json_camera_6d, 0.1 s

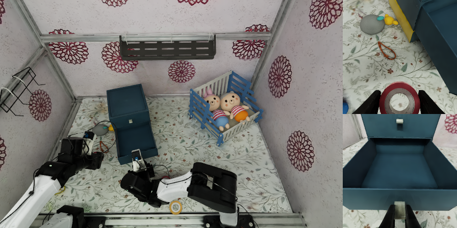R -143 207 835, -26 -49 83, 96 -23 16, 15. L -337 188 829, 10 2 99, 99 11 -11, 54. Camera 884, -1 -64 -76
{"right": {"position": [-0.143, 0.207, 0.835], "rotation": [-0.112, -0.840, -0.531, 0.960, -0.229, 0.160], "gripper": 0.015}, "left": {"position": [-0.337, 0.188, 0.829], "rotation": [0.112, -0.994, 0.011, 0.988, 0.110, -0.105], "gripper": 0.054}}

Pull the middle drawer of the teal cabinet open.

{"right": {"position": [-0.143, 0.206, 0.835], "rotation": [-0.110, -0.841, -0.530, 0.962, -0.225, 0.157], "gripper": 0.034}, "left": {"position": [-0.333, 0.184, 0.826], "rotation": [0.142, -0.990, 0.011, 0.983, 0.140, -0.123], "gripper": 0.043}}
